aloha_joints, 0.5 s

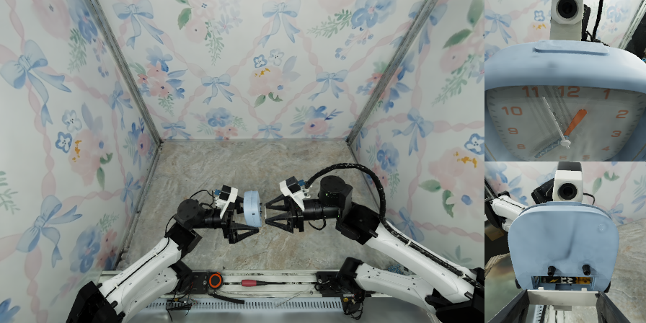R joints 47 54 52 -13 -43 7, 130 -5 325, 0 98 -20, 95 -6 -31, 56. L joints -36 47 25 34 54 -30, 126 40 306, -3 -99 12, -93 7 35, 89. Camera -122 73 875, 63 0 -77, 0 -100 0
[-0.625, 0.826, 0.436, 0.599, 0.951, -0.519, 0.96, 0.824, 0.951, 0.903, -0.219, -0.746, 0.122, 0.60]

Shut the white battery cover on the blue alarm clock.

[-0.625, 0.826, 0.436, 0.598, 0.951, -0.519, 0.53, 0.859, 0.981, 0.904, -0.176, -0.712, 0.135, 0.55]
